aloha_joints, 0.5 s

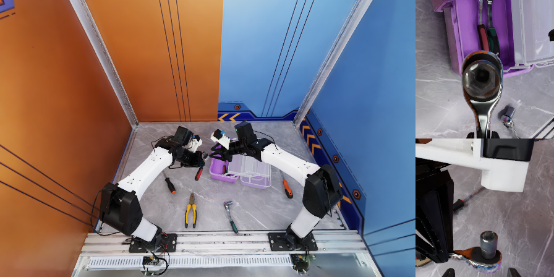R joints 32 99 78 -19 -41 -22, 332 38 220, 14 87 -48, 97 -21 -9, 39. L joints -24 87 75 -52 27 -15, 293 92 183, 18 -56 -81, -30 -81 50, 12. Camera -142 63 873, 65 0 -76, -1 -100 -1
[-0.424, 1.513, 1.309, -0.914, 0.469, -0.270, 0.13, 0.564, 1.723, 1.366, -0.332, -0.724, -0.387, 0.42]

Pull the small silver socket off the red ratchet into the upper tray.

[-0.424, 1.513, 1.309, -0.914, 0.469, -0.270, 0.00, 0.624, 1.822, 1.400, -0.199, -0.666, -0.322, 0.41]
